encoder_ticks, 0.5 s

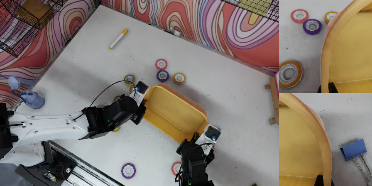R joints 40 83 31 10 28 30, 320 -141 76, 81 5 -59, -1 -99 -11, 3. L joints -39 91 39 14 -17 -18, 347 88 80, 77 -24 -59, -24 -97 8, 3. Camera 142 -12 742, 32 18 -93, 47 -88 -1
2502,2988,2400,2157,2362,2392,3,1607,3078,2487,2211,1852,1847,3

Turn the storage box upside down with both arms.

2516,3024,2358,2287,2404,2359,0,1597,3106,2431,2358,1816,1854,0
